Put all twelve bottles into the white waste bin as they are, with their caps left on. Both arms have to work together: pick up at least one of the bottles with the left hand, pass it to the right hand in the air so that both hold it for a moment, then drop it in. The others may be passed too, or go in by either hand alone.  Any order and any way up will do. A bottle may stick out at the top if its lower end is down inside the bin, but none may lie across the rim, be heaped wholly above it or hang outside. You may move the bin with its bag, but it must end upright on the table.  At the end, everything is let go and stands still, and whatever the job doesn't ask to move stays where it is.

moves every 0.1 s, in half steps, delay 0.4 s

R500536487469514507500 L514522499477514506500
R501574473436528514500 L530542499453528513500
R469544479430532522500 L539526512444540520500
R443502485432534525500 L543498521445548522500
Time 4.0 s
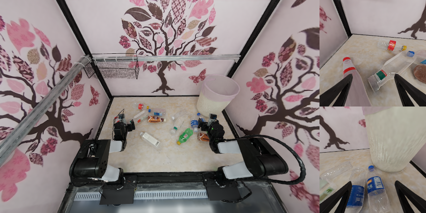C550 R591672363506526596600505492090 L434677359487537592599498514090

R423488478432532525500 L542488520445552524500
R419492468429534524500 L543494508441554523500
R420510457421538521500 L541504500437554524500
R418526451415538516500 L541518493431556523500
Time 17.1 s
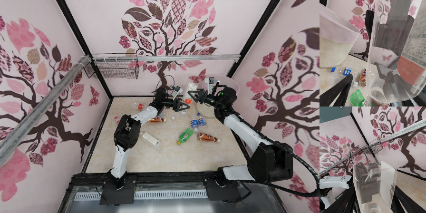C550 R547604370415494553545546577063 L545630359599501485489443419089

R602458587489554470490 L432524424563506554500
R604486611482556468490 L434548430556512562500
R610508630475558469490 L433562434553518568500
R618538656476562468490 L427556443550524567500
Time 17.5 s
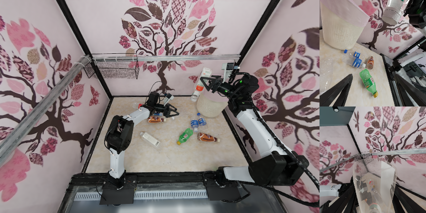C550 R562577373429489569565528571063 L529643356598519491502448415089

R624560673479562468490 L421544448550528567500
R621642701473560470490 L416536458549532566500
R622710724467558473490 L413536460546536566500
R602756703458548480490 L411536467542540564500
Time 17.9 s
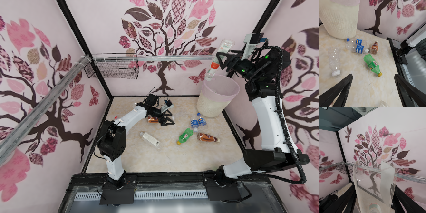C550 R577550381449482584585506553063 L521651345588547490506469405089

R584752669460540483490 L411538470538542565500
R560708614466528487490 L409536474536542563500
R540652573474518490490 L408536477536544563500
R527606548481510492527 L410536478535544562500
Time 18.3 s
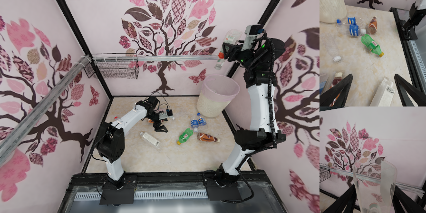C550 R592552403472482594596493527063 L511660337567573488496487401089

R517594540479506497527 L408538477532544561500
R507634528464500491522 L415534479530540556500
R499674514448494484500 L424526483528538550500
R488696476433488472500 L437516487526530541500
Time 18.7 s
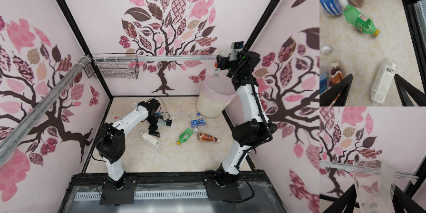C550 R600572417485491598598489514065 L500668332541590487476497403089

R477690434428482466500 L451508494522526533500
R467664382427476459500 L466498500519518523500
R462648350428470456500 L475492505518514516500
R462654337426466454500 L482488507516508510500
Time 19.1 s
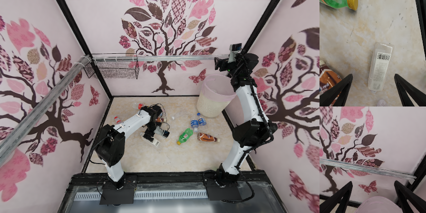C550 R600577418485495599598484514088 L491676326514598489456496410089

R463676336422464455500 L485484507515504506500
R470708344416462458500 L488482510513500503500
R471724348412462459500 L488484510510498502500
R476732351411460462500 L490484510510498502500
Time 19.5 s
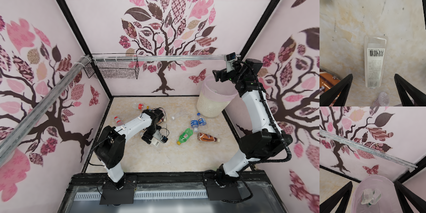C550 R595586400480518596592468525088 L487679323502600493447495415089

R478730350413460463500 L490484510510498502500
R483728353414458465500 L492486509508498501500
R489724354415458466500 L495490507506498501500
R494724360415456466500 L497496503
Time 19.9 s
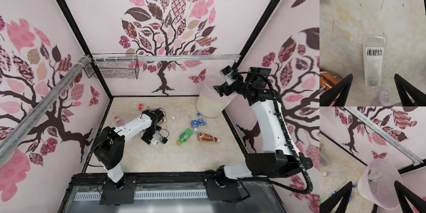C550 R591599378476544587578455544088 L486678323501600494446496416089

R498724362416456468500
R500720368416456471500
R503714371419458474500
R503696381423460478500
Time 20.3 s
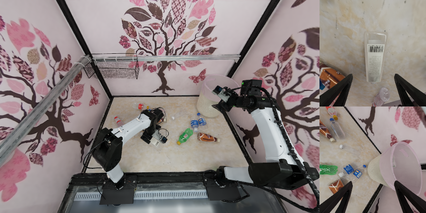C550 R589622362476569568559455567088 L486676324500600498446499416089

R503688387424464483500
R499668398429468489500
R497650402432474493500
R492618411441480497500
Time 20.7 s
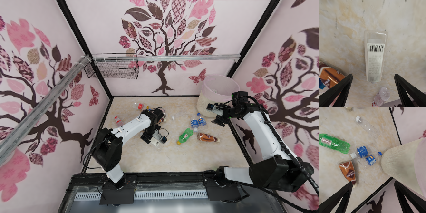C550 R591647350481587545540465585088 L485676324500600499446499416089

R488598416444484502500
R485578419451488504500
R487568418454492507500
R487560418457494507500
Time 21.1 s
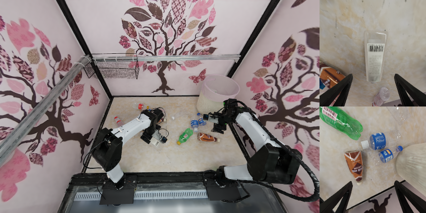C550 R593665344485595526527478594088 L485676324500600499446499416089

R485558419455494508500
R484556417455496508500
R484558417455496508500
R486548423459496507500
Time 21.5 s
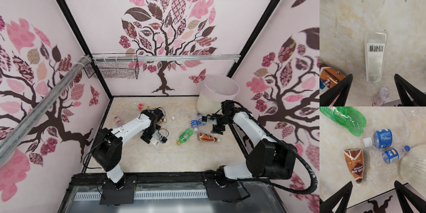C550 R593669344486596523523481595088 L485676324500600499446499416089

R486530436467498507500
R489510452477498506500
R492502465484500506500
R491502474488500505500
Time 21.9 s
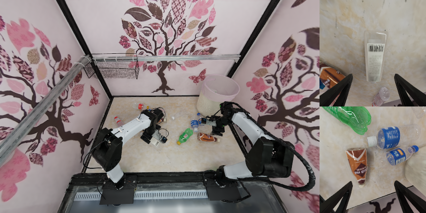C550 R592674341486598516522488597088 L485676324500600499446499416089

R494502484493500504500
R497502490
hold
hold
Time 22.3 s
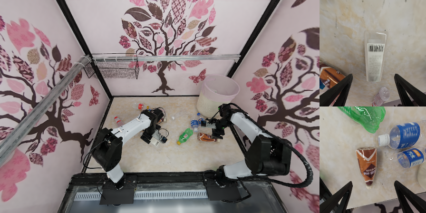C550 R591676336484598506521497598088 L485676324500600499446499416089

hold
R501498504
hold
R501498504
